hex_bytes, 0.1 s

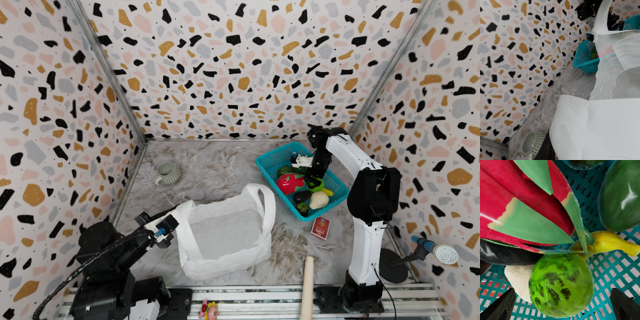R 330 694 480, 11 99 -2, 52 -4 85, 95. L -163 496 239, 55 18 81, 61 58 -54, 7. Camera 794, 1 77 64, 100 -1 0

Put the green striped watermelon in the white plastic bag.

8058068388067F77F81728048018037F58057FBFFF
